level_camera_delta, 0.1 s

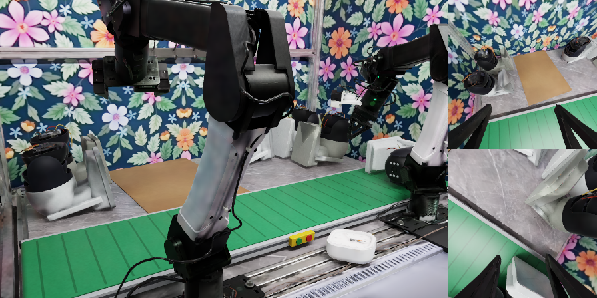R 404 250 1109, -34 89 32, 41 -16 90, 69. L -196 96 785, -23 58 78, 96 0 28, 96. Camera 411, 0 27 96, 100 -1 0

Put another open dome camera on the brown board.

R477486531516526533501 L500500500500500500501
